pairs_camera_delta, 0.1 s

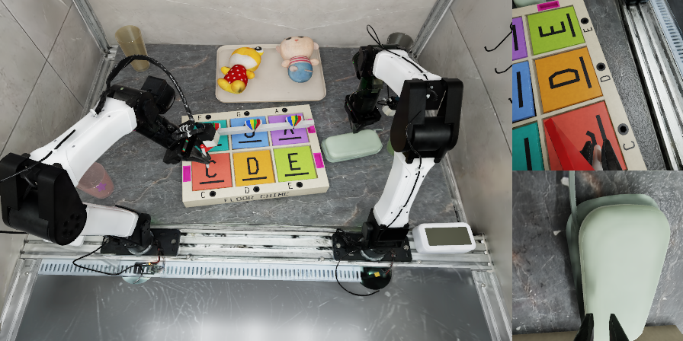R 296 -128 921, 3 55 83, 22 81 -55, 14. L -128 -30 774, 67 45 59, -19 87 -46, 6. Camera 840, 1 -45 -89

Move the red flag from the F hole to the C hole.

R: position x=+0 y=+0 z=+0 grip=-1 | L: position x=+4 y=+55 z=+14 rotation rx=+0.5 ry=+0.2 rz=+0.4 grip=-6
